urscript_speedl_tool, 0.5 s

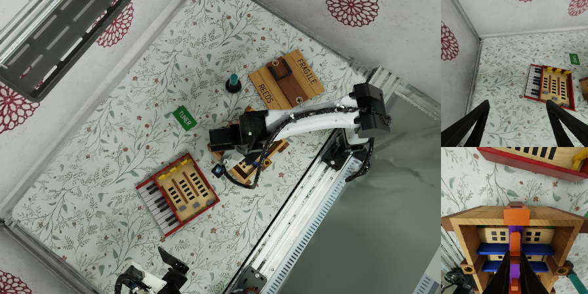R 63 882 154, -3 100 -4, -70 1 71, 13. L -173 757 -151, -57 64 51, 67 1 75, 89. Camera 985, 0 98 19, 100 0 0

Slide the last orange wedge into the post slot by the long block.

speedl(in_tool([0.007, 0.001, 0.013, 0.00, 0.00, 0.00]), a=5) # right
rq_move(255) # right
speedl(in_tool([0.000, 0.000, 0.000, 0.00, 0.00, 0.00]), a=5) # left
rq_move(10) # left
